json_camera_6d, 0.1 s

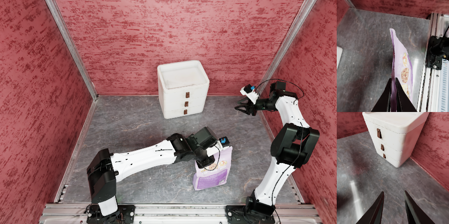R 376 -35 897, -70 1 72, 54 -65 53, 42. L 179 190 724, 58 32 75, 28 78 -56, 11. Camera 879, 1 -64 -77
{"right": {"position": [0.376, -0.035, 0.897], "rotation": [-0.477, -0.756, -0.448, 0.538, -0.654, 0.532], "gripper": 0.042}, "left": {"position": [0.179, 0.190, 0.724], "rotation": [0.763, -0.535, -0.363, 0.281, 0.780, -0.559], "gripper": 0.011}}

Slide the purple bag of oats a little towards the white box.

{"right": {"position": [0.375, -0.036, 0.897], "rotation": [-0.477, -0.757, -0.446, 0.539, -0.653, 0.533], "gripper": 0.042}, "left": {"position": [0.176, 0.191, 0.720], "rotation": [0.751, -0.544, -0.374, 0.282, 0.776, -0.564], "gripper": 0.000}}
